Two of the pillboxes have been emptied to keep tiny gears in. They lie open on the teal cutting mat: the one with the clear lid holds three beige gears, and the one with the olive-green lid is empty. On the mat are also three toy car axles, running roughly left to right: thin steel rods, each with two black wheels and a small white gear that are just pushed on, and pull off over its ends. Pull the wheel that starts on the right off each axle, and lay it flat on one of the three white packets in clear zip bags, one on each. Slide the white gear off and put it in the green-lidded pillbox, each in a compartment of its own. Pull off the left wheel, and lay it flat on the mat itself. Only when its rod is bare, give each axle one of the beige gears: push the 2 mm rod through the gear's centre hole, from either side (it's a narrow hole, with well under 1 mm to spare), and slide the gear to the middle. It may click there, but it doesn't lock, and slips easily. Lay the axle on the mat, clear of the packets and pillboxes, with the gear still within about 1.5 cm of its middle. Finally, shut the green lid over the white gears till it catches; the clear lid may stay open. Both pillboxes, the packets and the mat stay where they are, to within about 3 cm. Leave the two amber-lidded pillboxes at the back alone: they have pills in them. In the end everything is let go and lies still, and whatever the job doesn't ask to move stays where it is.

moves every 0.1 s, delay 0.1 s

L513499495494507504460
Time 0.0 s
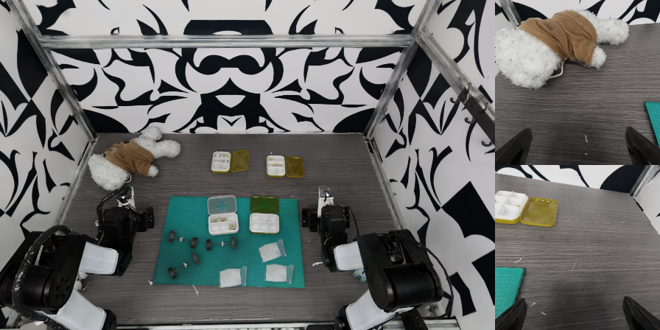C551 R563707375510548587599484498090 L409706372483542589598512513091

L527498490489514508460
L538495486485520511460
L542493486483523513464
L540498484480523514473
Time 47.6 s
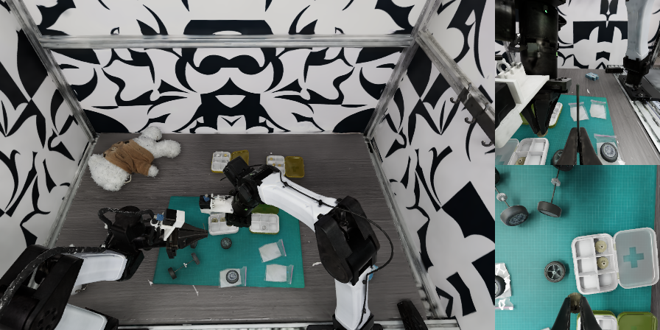C551 R487695353461592502502499600007 L474679336599506510510499401001

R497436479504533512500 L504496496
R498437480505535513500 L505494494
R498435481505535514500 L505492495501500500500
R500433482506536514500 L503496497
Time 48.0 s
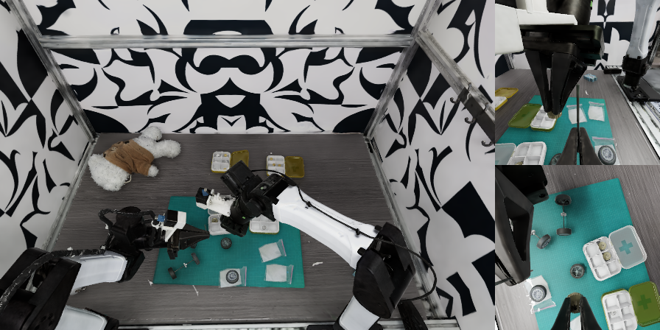C551 R485677343454587516530498595007 L476677334599505509509501400001

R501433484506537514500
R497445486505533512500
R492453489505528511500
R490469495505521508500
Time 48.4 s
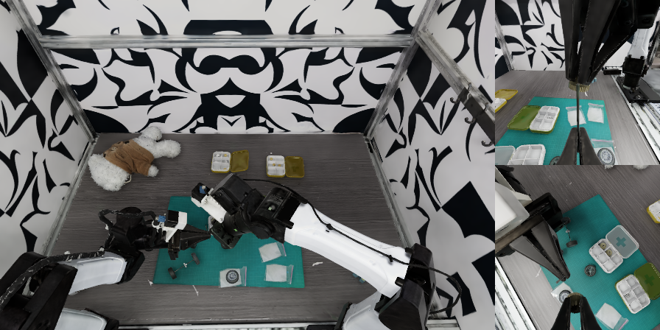C551 R481663333452582531554500584007 L476676334599505509509501400001

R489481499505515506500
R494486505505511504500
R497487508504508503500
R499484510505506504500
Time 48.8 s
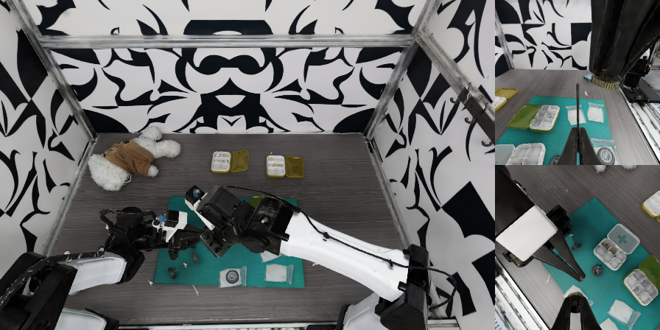C551 R478661329454581536563501578007 L476676334599506509509500400001

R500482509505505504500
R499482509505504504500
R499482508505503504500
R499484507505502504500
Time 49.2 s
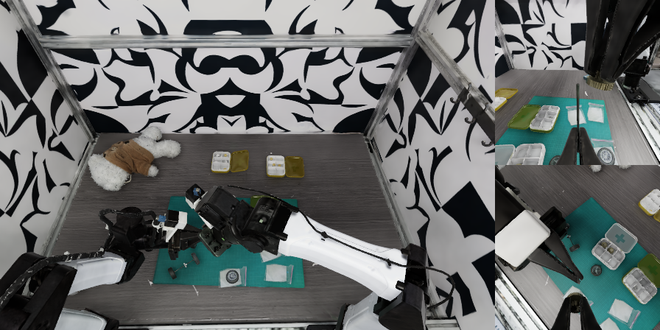C551 R478660330455581539565500576007 L476676334599506509509500400001

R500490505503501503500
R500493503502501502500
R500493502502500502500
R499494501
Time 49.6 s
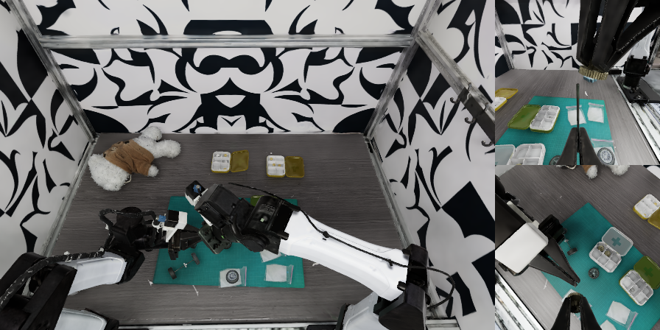C551 R478659331455579541566499575007 L476676334599506509509500400001

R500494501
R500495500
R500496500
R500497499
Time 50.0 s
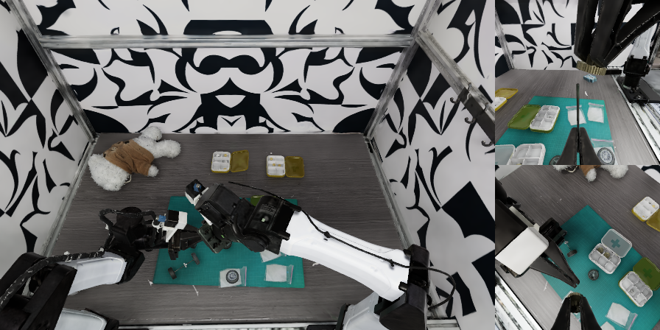C551 R478658332454578542567499575007 L476676334599506509509500400001

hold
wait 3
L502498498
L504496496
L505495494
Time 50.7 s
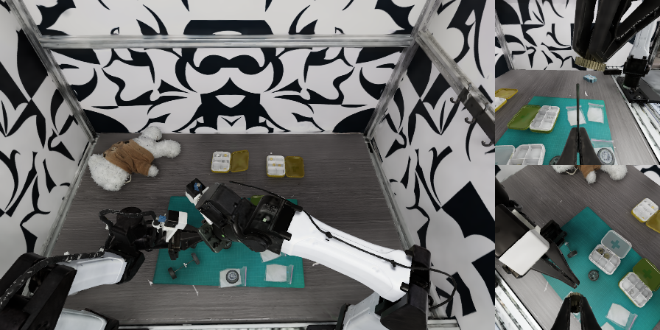C551 R478657332453578542567500575007 L477676333599505509509501400001

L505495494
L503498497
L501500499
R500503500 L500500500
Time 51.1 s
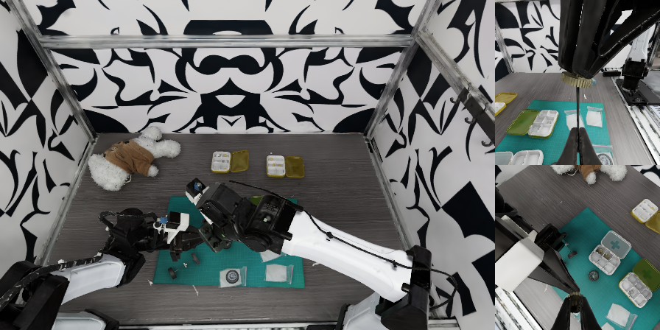C551 R478657332453577542567500575007 L478674332599505509509502400001

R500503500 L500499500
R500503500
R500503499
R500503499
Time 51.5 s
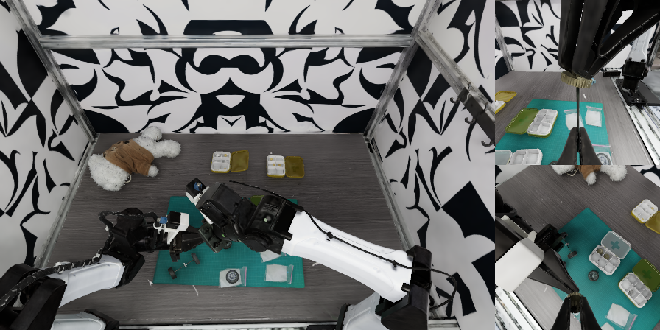C551 R478657332453577542567500575007 L478674332599506510510501400001

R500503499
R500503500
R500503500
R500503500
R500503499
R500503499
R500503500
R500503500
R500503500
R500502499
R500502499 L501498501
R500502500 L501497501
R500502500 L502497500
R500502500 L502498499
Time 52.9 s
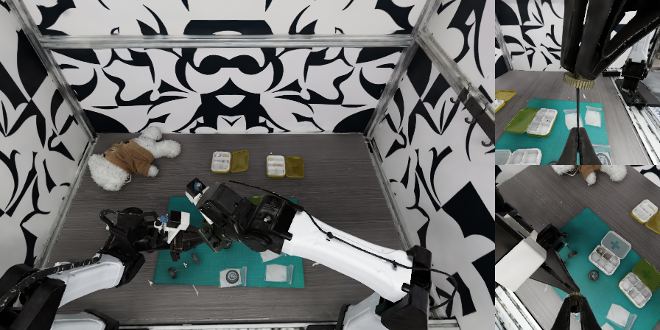C551 R478656332453577542566500575007 L479673332599506510510500400001

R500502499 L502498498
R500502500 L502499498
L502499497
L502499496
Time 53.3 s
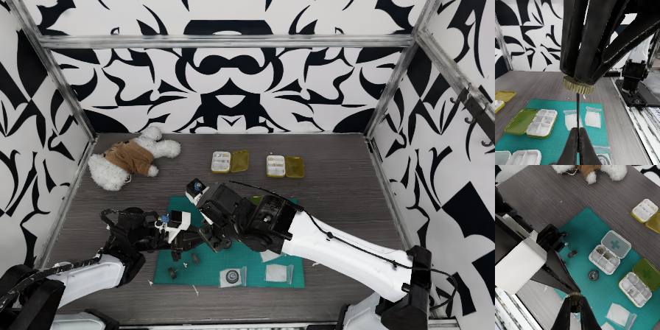C551 R478657332453578542566499575007 L479673332599506510510500401001

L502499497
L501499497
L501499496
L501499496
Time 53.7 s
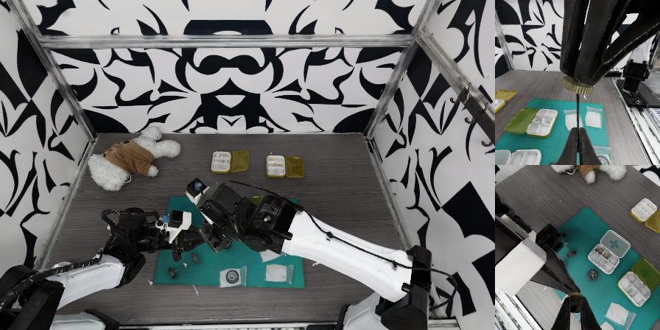C551 R478657332454578542567499574007 L479673332599506511511499401001

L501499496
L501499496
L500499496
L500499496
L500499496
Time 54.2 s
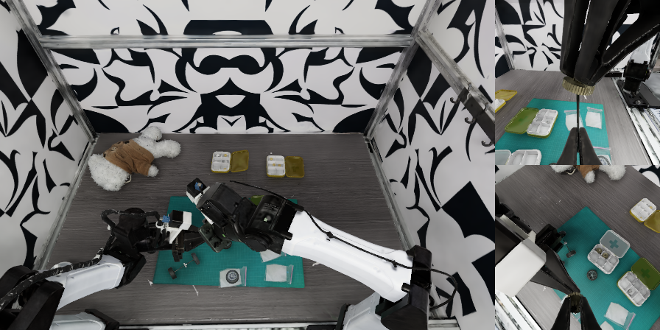C551 R478657332454578543567499574007 L479673332599506511511499401001

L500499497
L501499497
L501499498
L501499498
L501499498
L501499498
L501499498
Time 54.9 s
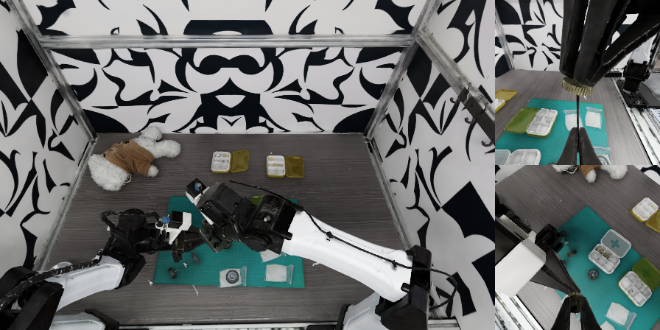C551 R478657332454578542566499575007 L479673331599506511511499401001

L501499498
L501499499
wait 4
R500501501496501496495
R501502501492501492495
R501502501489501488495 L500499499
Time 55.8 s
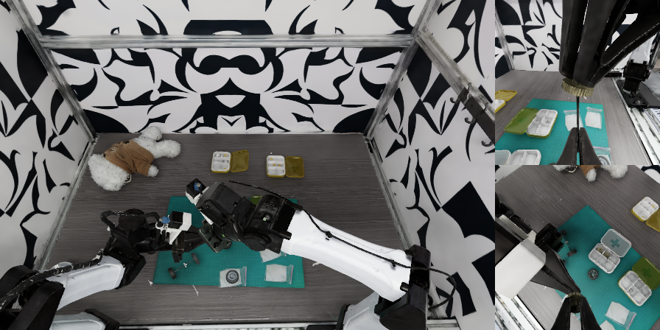C551 R478657332455580541566499575007 L479673331599506511511499401001

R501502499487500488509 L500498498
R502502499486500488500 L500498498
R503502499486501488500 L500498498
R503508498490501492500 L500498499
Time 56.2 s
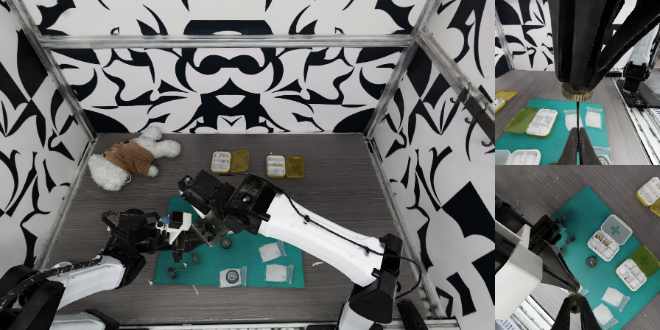C551 R478658332468590531566498575007 L480673331599506511511500401001

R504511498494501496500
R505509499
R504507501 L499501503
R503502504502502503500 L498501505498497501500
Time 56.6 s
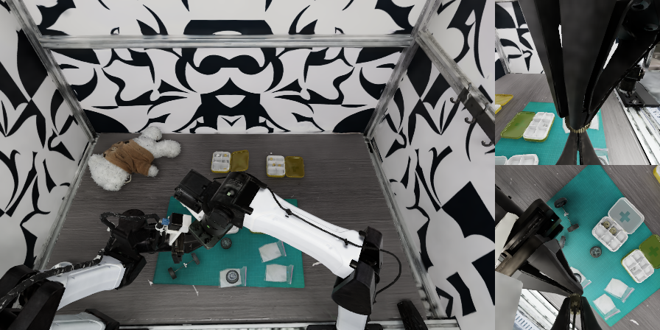C551 R478665330476594522565499576007 L480673330600505508508501400001

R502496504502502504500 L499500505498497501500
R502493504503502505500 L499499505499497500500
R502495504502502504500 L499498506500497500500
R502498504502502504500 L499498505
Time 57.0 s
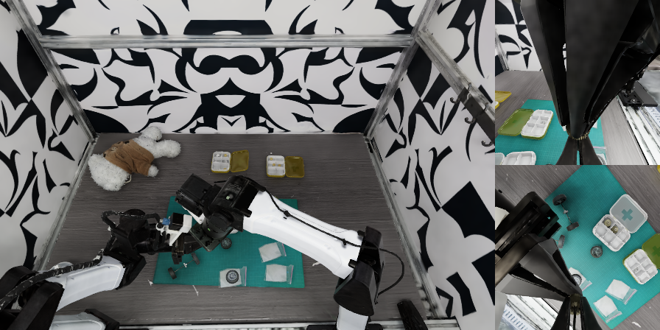C551 R478667330475594523565499576007 L480674330599506508508499400001

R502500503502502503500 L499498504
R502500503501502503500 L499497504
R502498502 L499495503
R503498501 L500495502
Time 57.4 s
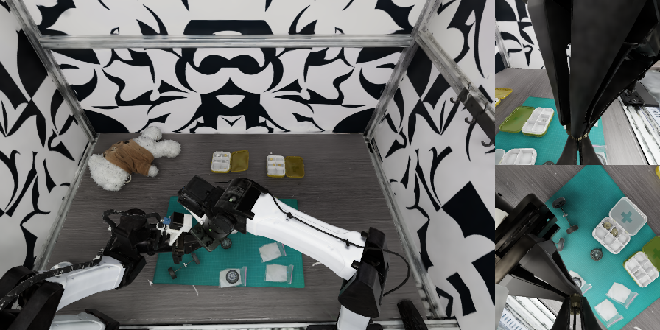C551 R478668331473593524566499575007 L480674330599507509510498400001

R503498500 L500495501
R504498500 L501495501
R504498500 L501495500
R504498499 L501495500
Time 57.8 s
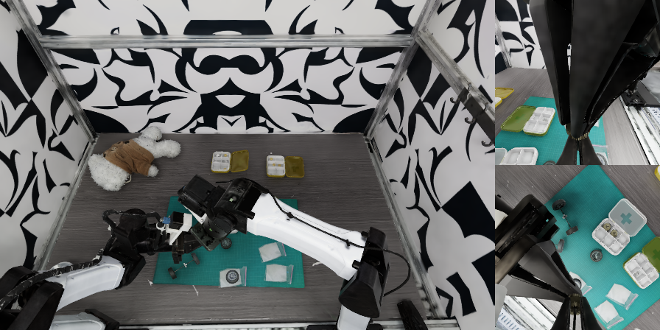C551 R478668332473593525566499575007 L479674331599507510510498401001

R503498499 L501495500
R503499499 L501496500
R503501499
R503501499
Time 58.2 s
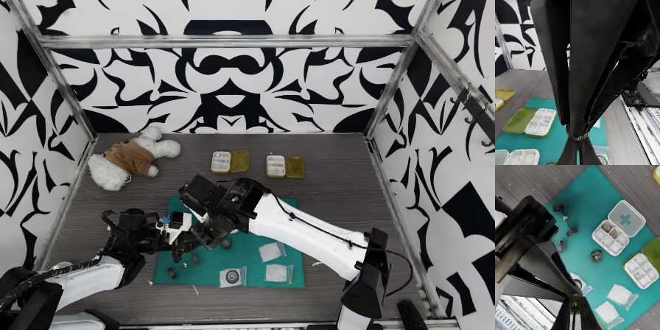C551 R478667332472593525566500575007 L480673331599507510510499401001

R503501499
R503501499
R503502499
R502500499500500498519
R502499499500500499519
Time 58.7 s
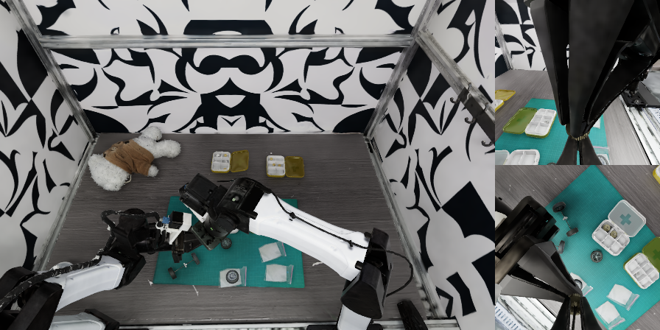C551 R477667332471592525567501574011 L480673331599507510510499401001

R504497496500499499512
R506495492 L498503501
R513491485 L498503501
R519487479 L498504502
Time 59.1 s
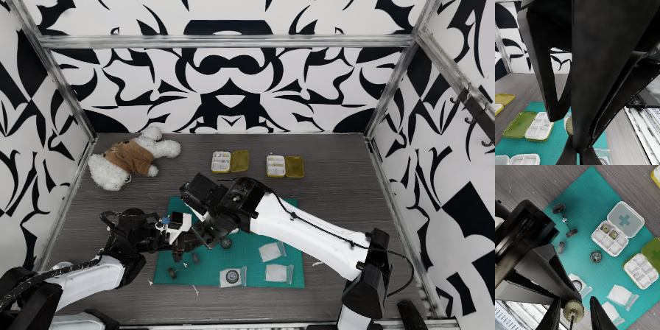C551 R478666332471592526567501574026 L480672330599505509509502400001

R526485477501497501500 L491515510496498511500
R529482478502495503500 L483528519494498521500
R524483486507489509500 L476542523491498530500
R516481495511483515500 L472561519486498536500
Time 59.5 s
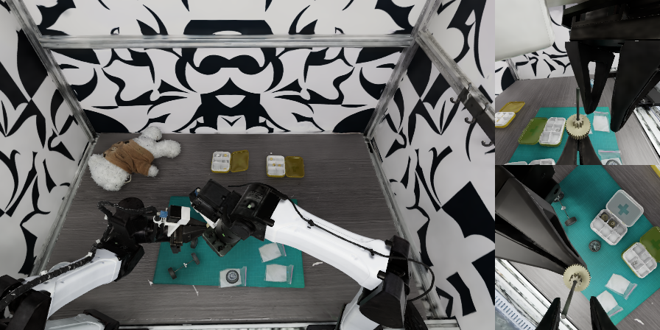C551 R485665327470592525566501575026 L479665336599508511510513401001

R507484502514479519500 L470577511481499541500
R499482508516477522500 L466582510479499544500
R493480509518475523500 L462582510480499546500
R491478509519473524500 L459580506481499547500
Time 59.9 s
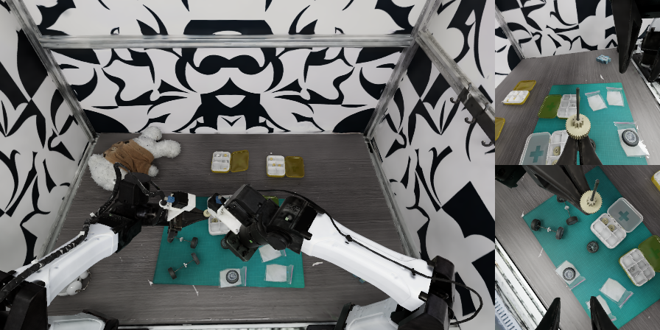C551 R493667327456586526555504583026 L474671346594532514509515402001

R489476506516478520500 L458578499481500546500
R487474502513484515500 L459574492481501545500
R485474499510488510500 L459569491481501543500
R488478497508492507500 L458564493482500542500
